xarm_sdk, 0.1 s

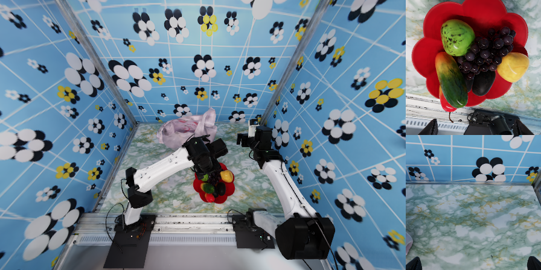R 396 -304 254, 86 1 -50, 1 -100 0, 92. L 195 -83 212, 8 -19 -98, 41 -89 20, 69. Camera -47 -53 799, 64 0 -77, 0 -100 0
right.set_servo_cartesian([396.4, -304.1, 254.2, 179.9, -59.8, 0.6])
right.set_gripper_position(850)
left.set_servo_cartesian([194.7, -82.9, 212.5, 168.2, 0.5, 24.6])
left.set_gripper_position(633)

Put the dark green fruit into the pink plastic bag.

right.set_servo_cartesian([396.2, -304.2, 254.1, 179.9, -59.8, 0.6])
left.set_servo_cartesian([158.3, -96.9, 189.0, 174.3, 6.8, 31.4])
left.set_gripper_position(646)
